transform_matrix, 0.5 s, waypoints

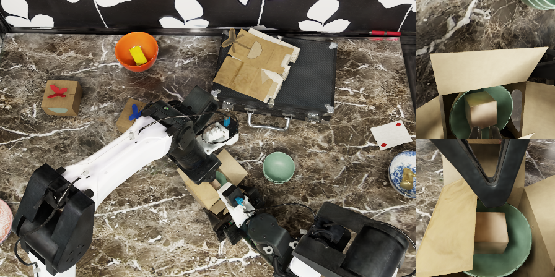R 249 -16 23, 70 61 -38, 66 -75 0, 83. L 290 13 76, -13 -36 -93, -72 -61 34, 8. Camera -1 -3 939, 40 2 -92, 1 -100 -2
right matrix: 0.282 0.659 0.697 0.249 0.248 -0.752 0.611 -0.016 0.927 0.001 -0.375 0.023; gripper: 0.083
left matrix: 0.680 -0.722 -0.131 0.290 -0.712 -0.606 -0.355 0.013 0.177 0.335 -0.925 0.076; gripper: 0.008

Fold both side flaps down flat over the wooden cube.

right matrix: 0.281 0.659 0.698 0.251 0.250 -0.753 0.609 -0.018 0.927 0.003 -0.376 0.022; gripper: 0.080
left matrix: 0.684 -0.708 -0.176 0.280 -0.721 -0.617 -0.316 0.020 0.116 0.343 -0.932 0.065; gripper: 0.007
